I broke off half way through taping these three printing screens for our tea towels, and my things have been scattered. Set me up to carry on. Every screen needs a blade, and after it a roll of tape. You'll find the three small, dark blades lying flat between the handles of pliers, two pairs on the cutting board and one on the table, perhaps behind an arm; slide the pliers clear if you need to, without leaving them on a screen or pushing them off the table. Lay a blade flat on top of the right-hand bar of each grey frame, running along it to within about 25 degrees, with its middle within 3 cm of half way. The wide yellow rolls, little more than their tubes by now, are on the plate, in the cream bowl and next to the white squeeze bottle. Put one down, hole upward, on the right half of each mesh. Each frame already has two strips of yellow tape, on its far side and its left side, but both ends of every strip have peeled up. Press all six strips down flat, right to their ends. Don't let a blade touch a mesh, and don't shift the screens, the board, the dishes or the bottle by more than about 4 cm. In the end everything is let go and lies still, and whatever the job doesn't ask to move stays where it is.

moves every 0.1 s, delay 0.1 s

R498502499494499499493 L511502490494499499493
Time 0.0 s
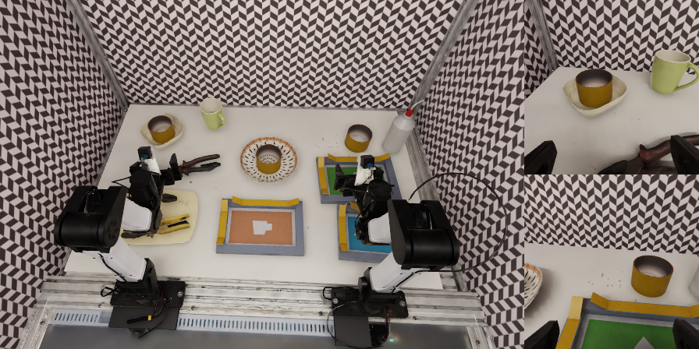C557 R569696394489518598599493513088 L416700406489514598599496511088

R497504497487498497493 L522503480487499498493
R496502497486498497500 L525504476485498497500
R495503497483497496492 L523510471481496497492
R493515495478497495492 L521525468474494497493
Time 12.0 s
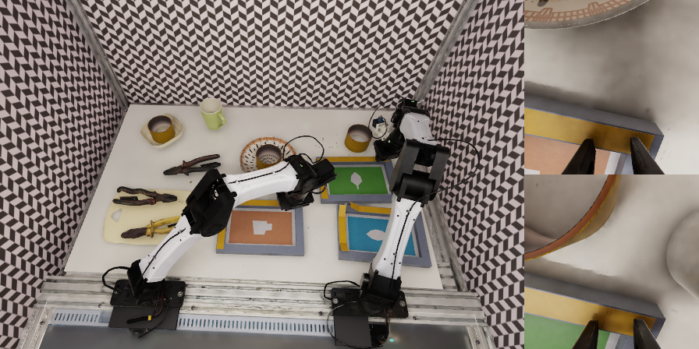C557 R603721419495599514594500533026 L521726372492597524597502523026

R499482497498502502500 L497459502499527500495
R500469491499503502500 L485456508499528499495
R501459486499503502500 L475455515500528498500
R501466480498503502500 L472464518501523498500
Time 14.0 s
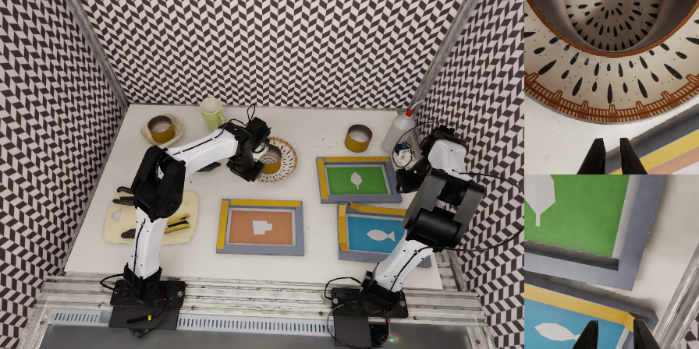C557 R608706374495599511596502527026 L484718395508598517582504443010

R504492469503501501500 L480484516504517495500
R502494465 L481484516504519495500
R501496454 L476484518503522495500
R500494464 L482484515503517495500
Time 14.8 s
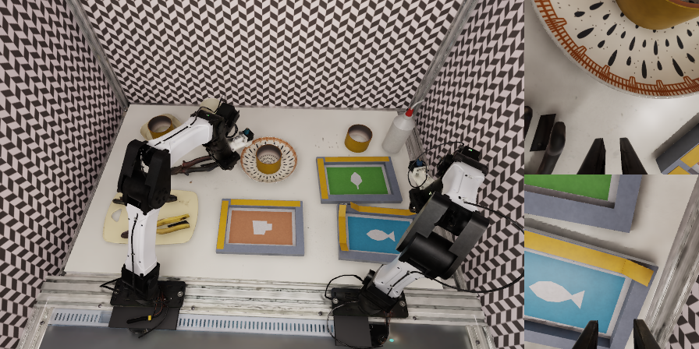C557 R611703360497599513597500525026 L467716407515598516563503422010

R493501494 L472496518500523497500
R494500495 L475500515499523497500
R496499497 L484499509499518497500
R498498498 L488497507499516496490
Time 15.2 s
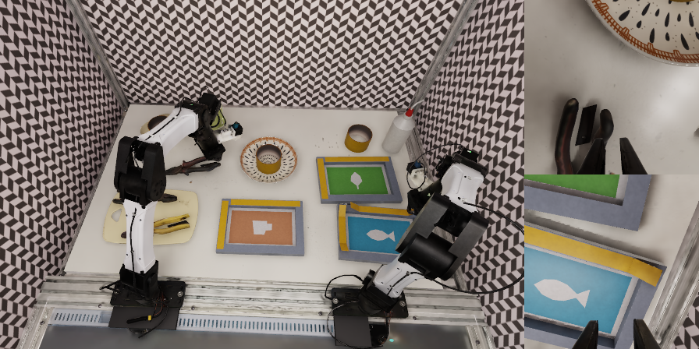C557 R609703359494599513597502526026 L458716414517598513549503413010

L491496506500515496490
L490496508500513496500
L488497507500511496500
L490497506499510496500
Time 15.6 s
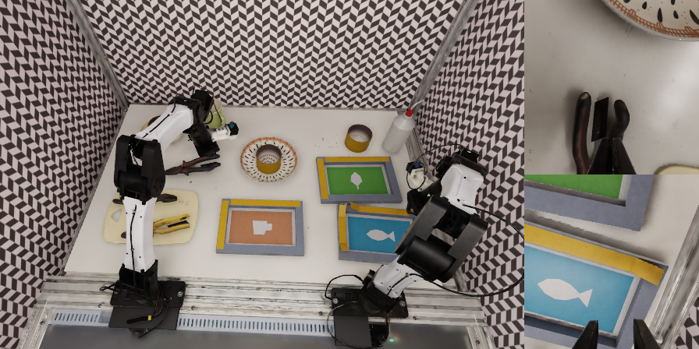C557 R609703359494599514597502526026 L455716416518598511541503409000

L493497505499509496500
L495497504499508496500
L495497504500508496500
L494497504500507496500
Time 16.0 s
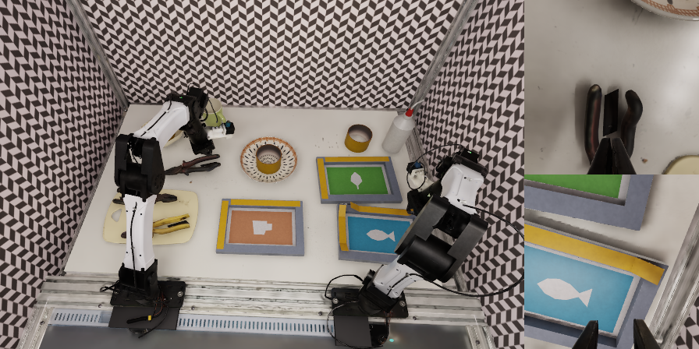C557 R609703359494599514597502526026 L452716418519598509534503406000

L496497503500506496500
L499497502500504496500
L501497501499503496500
L502497501499503496500
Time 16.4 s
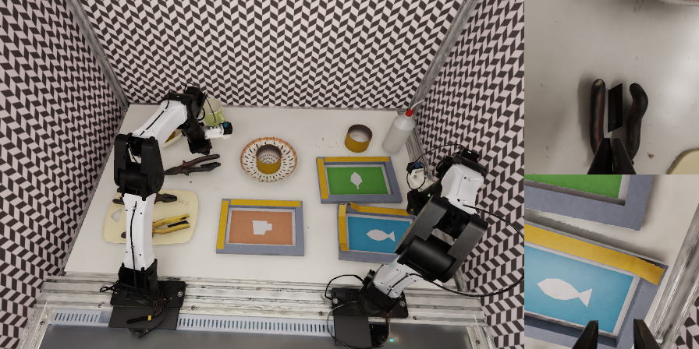C557 R609703359494599514597502526026 L450716419519598509531503405000

L502496501500502495500
L502497500500502495500
L501497500500501496500
L501497500
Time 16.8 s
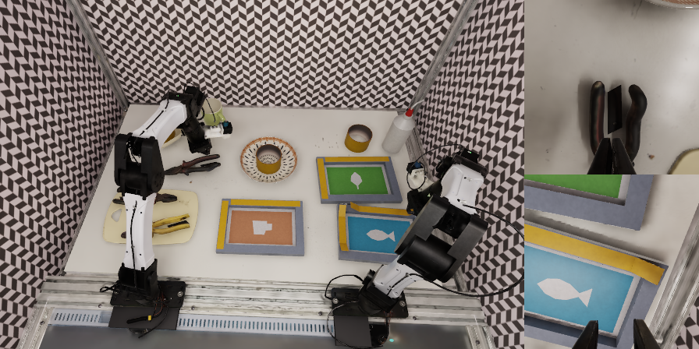C557 R609703359494599514597502526026 L451716419521597508530501405000

L501498500
L501498500
hold
hold
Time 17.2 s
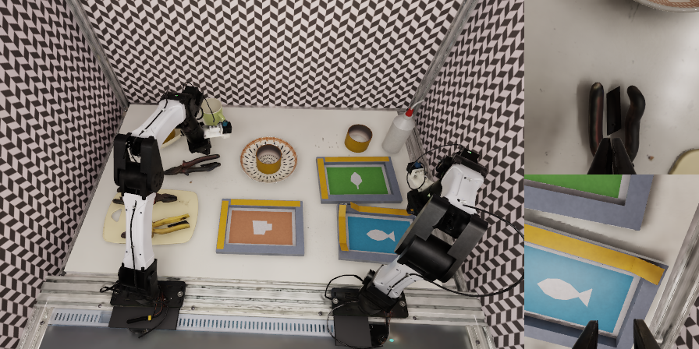C557 R609703359494599514597502526026 L451716419523597508529501404000

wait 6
R507511508500502500500 L500503501
R514522516 L501508500500501501500
R519531523500503500500 L501512500
R518537522500503500500 L502519500500502501500
R516535520502503498500 L502525499
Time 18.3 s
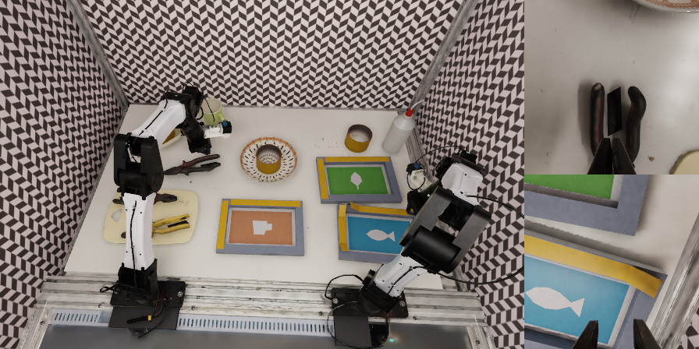C557 R612711362492599511597505525026 L451717419523597508529501404000

R512531515503502497500 L502528499
R509529511503502498500 L502529500
R507525509502502498500 L502530501
R506522508 L502531501
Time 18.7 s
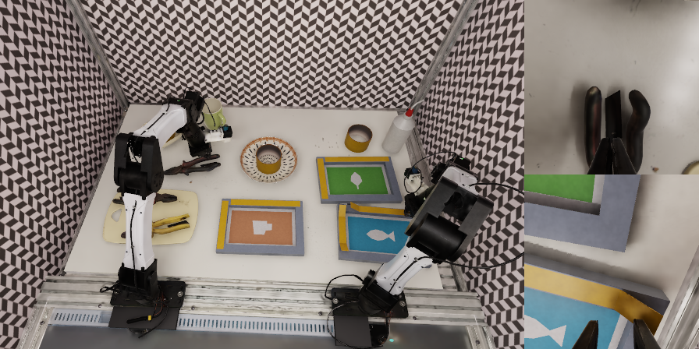C557 R614718364493599513597503524026 L451721418523597508529501404000

R505518507 L502528501
R504516506 L502523500
R504512505 L502518500500502501514
R503511504 L502515498500502501510
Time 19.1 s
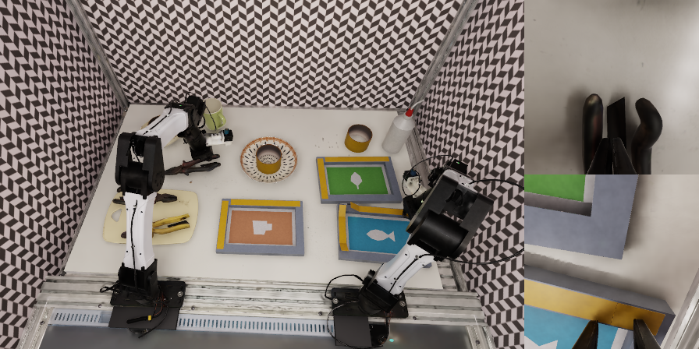C557 R614721365494599514597502523026 L451725419523597508529501404001

R502511503 L502514497499501501519
R502512503 L502513496499501501510
R501497503 L501511497499501501517
R501482502 L501511497499501501511
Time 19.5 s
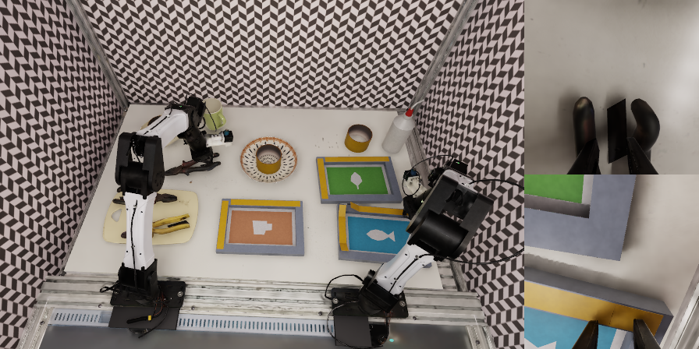C557 R614721365495599514597502523026 L451727419523597508529502404025

R502478503 L501509497499501501506
R494467504 L500510497
R484460504 L500511497
R482463501 L500510497
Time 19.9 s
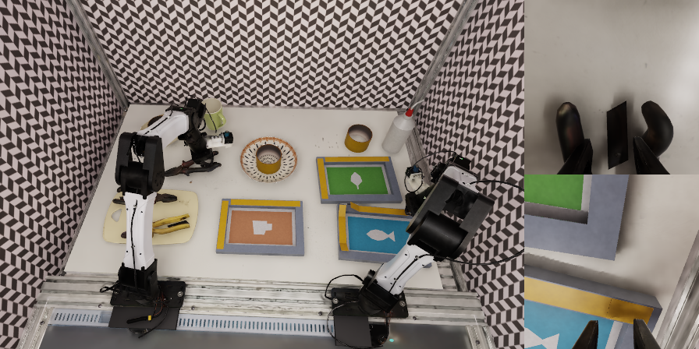C557 R614716365495599514598502522026 L451729419523597509528502404031

R471472503 L500510497
R463485503 L500509498
R455492503 L500509498
R452496501 L500508498
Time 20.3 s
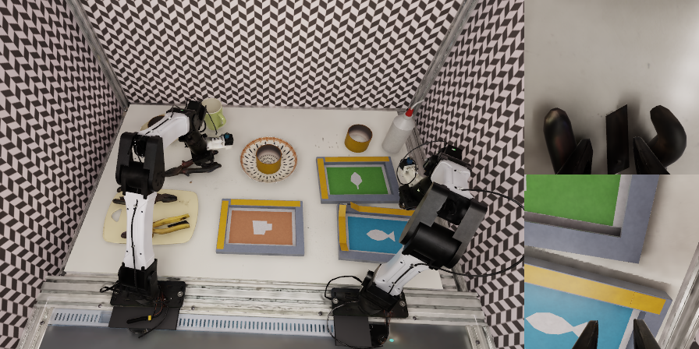C557 R604710368495599514597501525026 L451730419523597509528502404031

R454495501 L500506497
R456495502500504500500 L500505497
R457495504501504499500 L500504497
R457495505501504499500 L500504497
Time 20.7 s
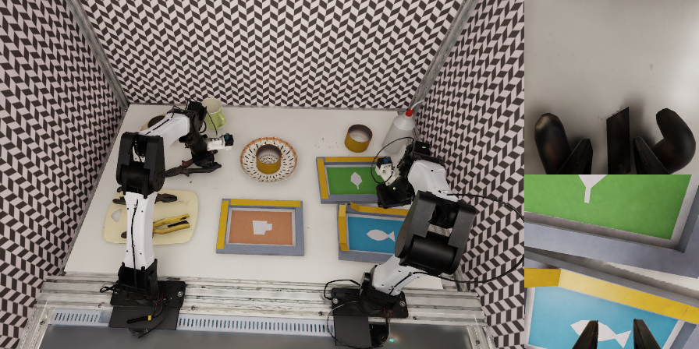C557 R588711369494599512597503526026 L451731419523597509528502404031

R460495505502504499500 L500503497
R473495506502505499500 L500503497
R479495505503505499500 L500503497
R481494506503505499500 L499503497
